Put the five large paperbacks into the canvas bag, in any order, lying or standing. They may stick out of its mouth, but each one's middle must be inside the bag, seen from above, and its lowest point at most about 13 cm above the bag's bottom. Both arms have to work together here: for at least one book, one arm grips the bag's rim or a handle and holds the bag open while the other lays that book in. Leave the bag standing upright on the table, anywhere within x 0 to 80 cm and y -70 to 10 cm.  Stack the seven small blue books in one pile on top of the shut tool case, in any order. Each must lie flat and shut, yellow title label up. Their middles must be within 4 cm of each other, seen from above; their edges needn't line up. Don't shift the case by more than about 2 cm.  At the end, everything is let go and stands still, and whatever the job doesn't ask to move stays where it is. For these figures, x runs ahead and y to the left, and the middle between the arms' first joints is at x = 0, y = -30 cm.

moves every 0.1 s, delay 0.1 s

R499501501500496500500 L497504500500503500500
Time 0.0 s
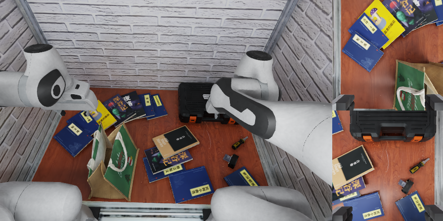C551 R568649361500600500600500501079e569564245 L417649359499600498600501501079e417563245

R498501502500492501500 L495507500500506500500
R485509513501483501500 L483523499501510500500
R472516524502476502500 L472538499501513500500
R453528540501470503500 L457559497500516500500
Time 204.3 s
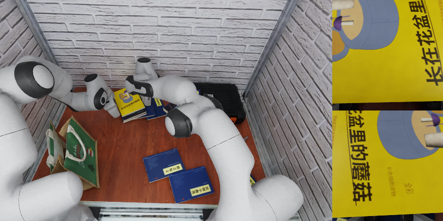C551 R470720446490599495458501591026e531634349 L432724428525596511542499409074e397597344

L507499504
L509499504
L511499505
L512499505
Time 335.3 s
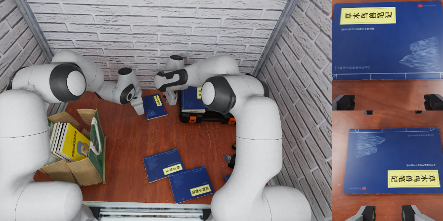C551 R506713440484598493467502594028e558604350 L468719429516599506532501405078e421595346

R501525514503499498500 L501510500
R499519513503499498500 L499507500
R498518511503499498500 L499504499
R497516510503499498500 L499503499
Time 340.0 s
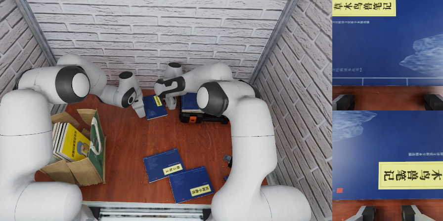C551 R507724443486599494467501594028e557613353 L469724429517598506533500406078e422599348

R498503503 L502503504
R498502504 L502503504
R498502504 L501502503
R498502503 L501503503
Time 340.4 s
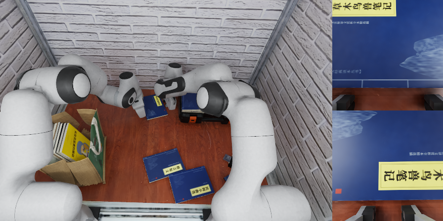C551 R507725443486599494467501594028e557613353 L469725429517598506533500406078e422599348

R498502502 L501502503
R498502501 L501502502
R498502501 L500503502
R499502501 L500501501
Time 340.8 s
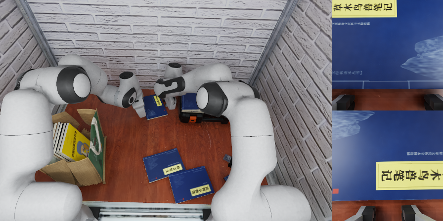C551 R506725443486599495467500594028e557614353 L469725429517598506533500406078e422599348

R499501500 L500500501
L502499502
R499500500 L503499502
L505499502
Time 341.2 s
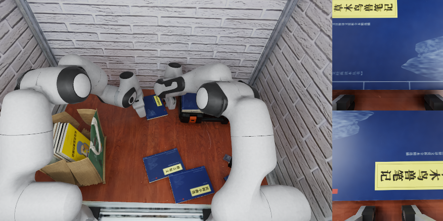C551 R506725443486599495467500594029e556614353 L469725430517598506533500406078e422599348

L506499502
L507499501
L507499501
L508499500
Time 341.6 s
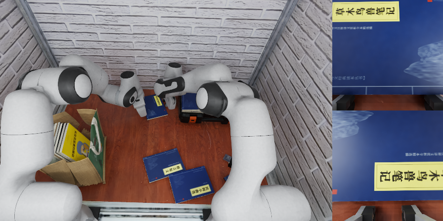C551 R506725444486599495467500594029e556614353 L471725431517598506533501406078e423600349

L508499500
R494500497 L510499499
R489499495500499501500 L511498499
R485498494 L515497499500499500500
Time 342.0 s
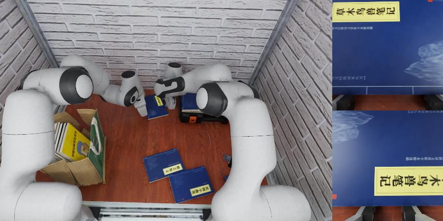C551 R506725444486599495467500594029e556614353 L472725431517598507532501405078e423601349

R482498492 L518496500
R478497491 L521494500501499499500
R474496490499498502500 L525493501501500498500
R474496489499498502500 L525493501
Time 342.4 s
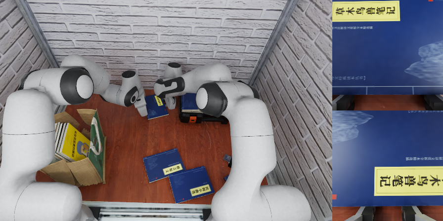C551 R506725444486599495467500594029e556614353 L472725432516598506532501405078e424601349

R474496489499498503500 L525493501
R474494488498498505500 L525490500
R474491487497498508500 L525487498501500497500
R474484485496498510500 L524480496501500497500
R474478482495498512500 L524474494501500496500
R474471480495498514500 L524467492502500496500
R474465477494498515500 L524460489502500495500
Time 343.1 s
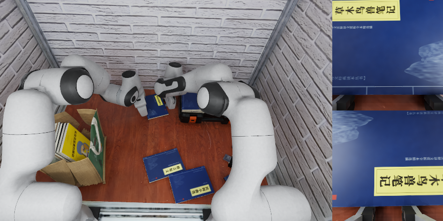C551 R506724444484599494468500595029e558614353 L472724432516598506533501405078e424600349

R474463475494497516500 L524456486502500495500
R474461472493497515500 L524454483501500495500
R473464470493497515500 L523456482501500495500
R473468470493497514500 L523460482500500495500
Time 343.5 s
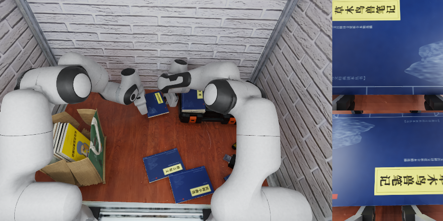C551 R506720444475597493468499595029e562612354 L472720432517598508532502405078e423598348

R473474471494497512500 L523466483500500495500
R473479473495497509500 L523471484500500495500
R473482474496497507500 L522475485500500496500
R473483475496497506500 L522476486500500496500
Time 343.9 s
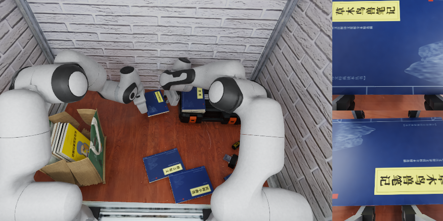C551 R506716443469595490468499595029e566610353 L472716431518598508533502405078e422595346

R473483475496497506500 L522476487500500496500
R473482476496497506500 L522476487500500496500
R473482476496497506500 L522476488500500496500
R473482476496497506500 L522476488500500496500
R474477476496498506500 L523472488500500496500
R475472476496498506500 L525468488500501496500
R479460475496499506500 L528456488500501496500
R483449474496499506500 L532446487500502496500
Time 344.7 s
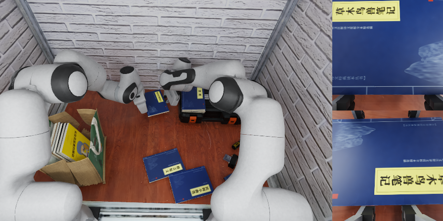C551 R506716443469594490468499595029e566610353 L472716431518598508533502406078e422595346

R486438473496500506500 L535435487500503496500
R489431472496500506500 L537429486500503496500
R491430471497501506500 L539427485499504497500
R493431470497501506500 L540428484499505497500
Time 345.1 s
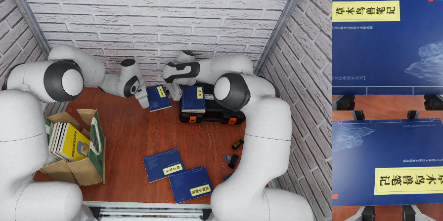C551 R510703444468594490470499595029e568603350 L476704432519598509532502405078e422589342

R501440469497503505500 L548437485499507497500
R508448469497504505500 L555445485499508497500
R516462470497506505500 L563459486499510497500
R521473470497507505500 L568470487499511497500
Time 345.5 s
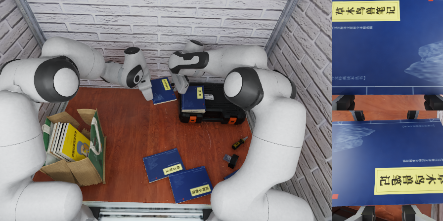C551 R518688443467594492474499597029e572593344 L483689432519598508528503404078e424584337

R511482472497505505500 L559479486499509497500
R512487474498505505500 L560486488498510497500
R513488476499505505500 L561491489498510497500
R505487478500504505500 L554493490498509498500
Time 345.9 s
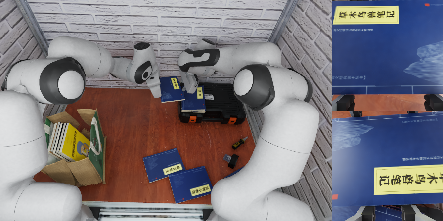C551 R530686440467594492481502598029e577588340 L495685432520598507521503402078e428585338

R510486479501505505500 L559494491498510498500
R514485480501506505500 L562493492499511498500
R506485481501505505500 L555492491499510498500
R510485481501506504500 L559492491499510499500
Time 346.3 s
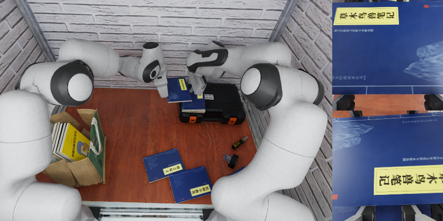C551 R541687439465594494487502599029e581585337 L505685433521598505515502401078e432589340

R512485481501506504500 L561492491499511499500
R505485482501505504500 L555492490499510499500
R505485483501505504500 L555492490499510498500
R502485484501504504500 L552492489500509498500
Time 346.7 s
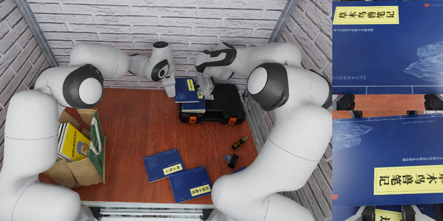C551 R552686437465594496493502600029e584583335 L516685434521598503509501400078e437595343

R499486485502504504500 L549491489500509498500
R496486485502504504500 L546490488500508499500
R492488486502503504500 L542490488499507499500
R488489486501502504500 L538490487499507499500
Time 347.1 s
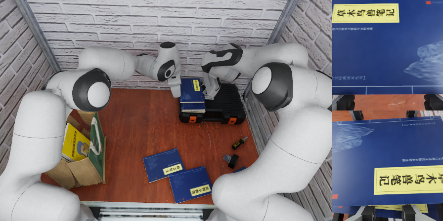C551 R559686436465594497498502600029e586582333 L523686434522598502504502400078e441599344

R485489487501502505500 L536490487499506498500
R484490488501502505500 L534491487500506498500
R482489488502501505500 L532490487500505498500
R479492488502500504500 L529491486500505498500
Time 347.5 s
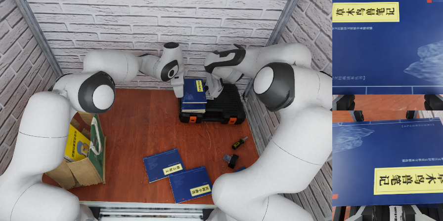C551 R563687436465594498500502600029e587582332 L527687435522598501502501400078e443603345

R476495488502500504500 L527493486500504499500
R474494488501500504500 L525492485500504499500
R474493489501500504500 L524489485500504499500
R474491489501499504500 L524487486500503498500
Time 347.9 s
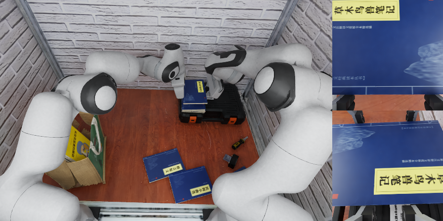C551 R564688436465594499501501600029e587582332 L528689435521598501501501400078e444604346

R474491490501500504500 L524485486500503498500
R474491490501500504500 L524484486500503498500
R474491490501500504500 L524484486500503498500
R474491490501500504500 L524484486500503498500
R474491490501499504500 L524484486500503498500
R474491490501499504500 L524484486500503498500
R474494489501499504500 L524487485500503498500
R474498488501499504500 L524490485500503498500
R474507486501500504500 L525497483500503498500
R475514485501500504500 L525504482500503498500
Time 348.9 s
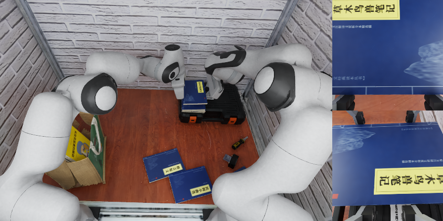C551 R564688435465594499501501600029e588582332 L528691435521598501500500400078e444605346

R475517486501499505500 L525505482501503498500
R474518487500499505500 L524505484501503498500
R474513490500499505500 L524500486502503497500
R473509492500499505500 L523496487502502497500
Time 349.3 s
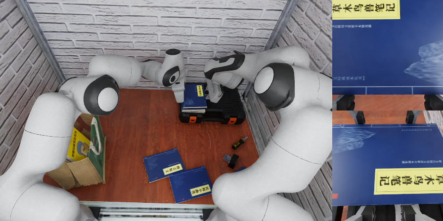C551 R564694433465594500501501600029e588583333 L528697433520598499500499400078e445607347

R473503493501499504500 L523490488503502497500
R473499493501499504500 L523486489503502497500
R481498494501499504500 L516485491503502498500
R487498494500500504500 L511486492502502498500
